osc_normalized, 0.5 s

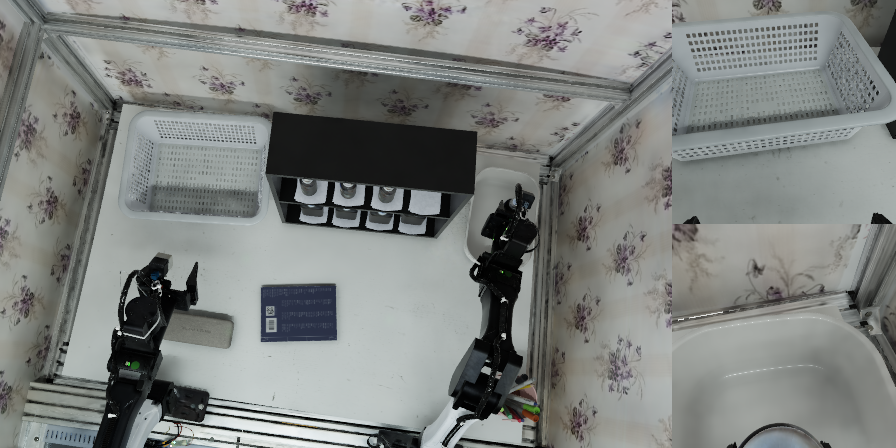R 593 -407 96, 84 -12 -53, -15 -99 -1, 34. L 297 301 195, 91 0 -42, 0 -100 0, 74. Camera 157 -62 1481, 22 4 -97, 20 -98 1

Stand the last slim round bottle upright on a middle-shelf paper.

[-0.364, 0.202, 0.130, 0.019, 0.013, 0.250, 0.37, 0.000, 0.000, 0.000, 0.000, 0.000, 0.000, -0.56]
